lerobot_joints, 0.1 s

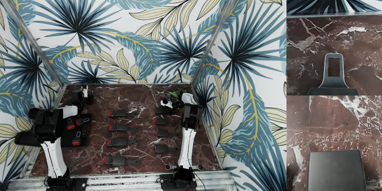R joints -13 148 119 -78 -53 -112, 455 -270 21, 1 82 -57, 100 -1 0, 49. L joints 0 125 75 18 3 2, 580 293 50, 84 -6 -55, -7 -100 1, 53. Camera -74 -72 894, 61 -6 -79, -4 -100 4
{"right_j1.pos": -13.4, "right_j2.pos": 147.7, "right_j3.pos": 118.9, "right_j4.pos": -78.1, "right_j5.pos": -53.4, "right_j6.pos": -112.4, "right_grip.pos": 53, "left_j1.pos": 0.0, "left_j2.pos": 125.2, "left_j3.pos": 75.0, "left_j4.pos": 18.4, "left_j5.pos": 3.0, "left_j6.pos": 1.5, "left_grip.pos": 57}

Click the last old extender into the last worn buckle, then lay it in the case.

{"right_j1.pos": -13.5, "right_j2.pos": 147.3, "right_j3.pos": 118.3, "right_j4.pos": -77.7, "right_j5.pos": -53.5, "right_j6.pos": -112.4, "right_grip.pos": 7, "left_j1.pos": -1.9, "left_j2.pos": 119.8, "left_j3.pos": 74.5, "left_j4.pos": 15.6, "left_j5.pos": 9.3, "left_j6.pos": 5.5, "left_grip.pos": 13}
